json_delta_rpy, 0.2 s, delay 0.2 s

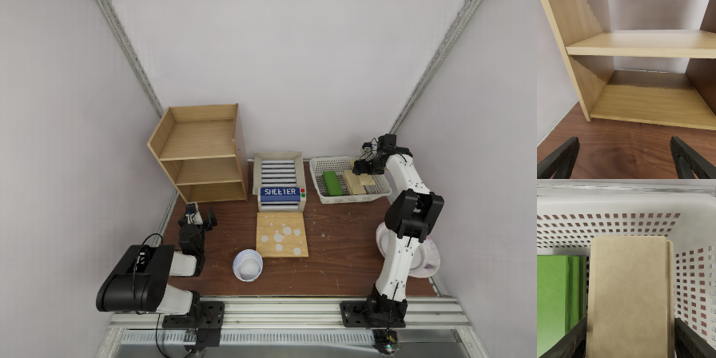R 558 -410 132, 48 1 -88, 2 -100 0, 70. L 354 344 111, 96 22 -17, 22 -98 -3, 90. Camera -42 39 795, 64 1 -77, 0 -100 -1

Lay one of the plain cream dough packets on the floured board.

{"right": {"position": {"x": -0.4, "y": -0.6, "z": -0.4}, "grip": 0.70}}
